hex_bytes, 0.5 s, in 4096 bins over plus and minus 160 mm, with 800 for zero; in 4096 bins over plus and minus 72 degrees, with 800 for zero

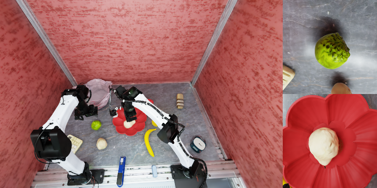R -87 697 380, -17 98 7, -35 -12 93, 88. L -340 704 363, 0 100 -1, 97 0 26, 89. Camera 865, 0 78 62, 100 0 0

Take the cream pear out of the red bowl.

7FD80080880080080015980080080080080080010C
